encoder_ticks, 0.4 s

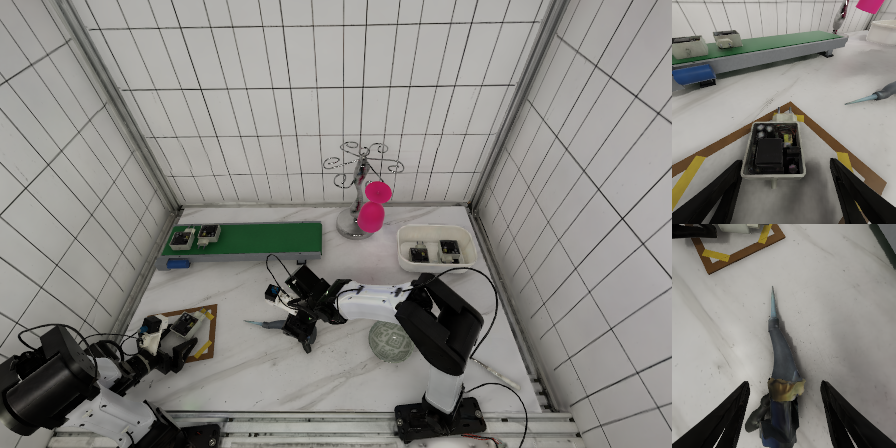R joints 49 101 58 -15 -10 -14, 254 31 64, 22 52 -83, 91 -40 -1, 73. L joints 46 93 15 13 62 60, 254 344 26, 76 -50 -41, -53 -85 4, 90. Camera -135 -68 860, 67 -4 -74, -9 -100 -2
2600,3194,2712,1873,1932,1892,73,2567,3107,2222,2195,2759,2727,90

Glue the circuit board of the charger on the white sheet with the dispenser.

2606,3246,2663,1982,1955,1921,72,2661,3014,2329,1819,2743,2940,91
